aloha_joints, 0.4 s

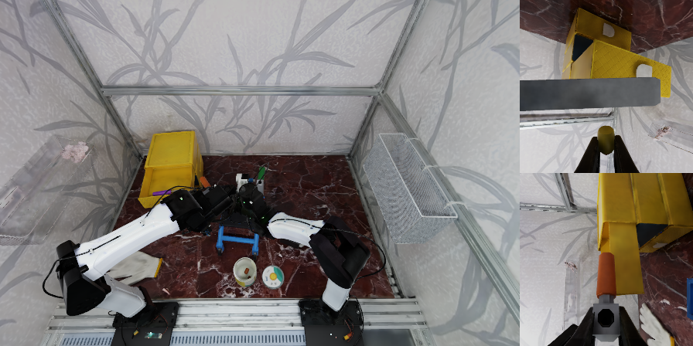R joints 46 100 58 32 -11 84, 344 93 236, 54 83 -14, -2 -16 -99, 22. L joints -50 87 82 -74 -59 96, 293 174 275, 73 46 -51, -59 80 -11, 14. Camera -119 -61 903, 63 -1 -77, -1 -100 1
[-0.877, 1.512, 1.435, -1.297, -1.028, 1.667, 0.15, 0.810, 1.737, 1.016, 0.564, -0.196, 1.465, 0.24]

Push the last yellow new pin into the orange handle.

[-0.873, 1.502, 1.387, -1.242, -1.009, 1.668, 0.08, 0.810, 1.737, 1.016, 0.564, -0.196, 1.465, 0.17]
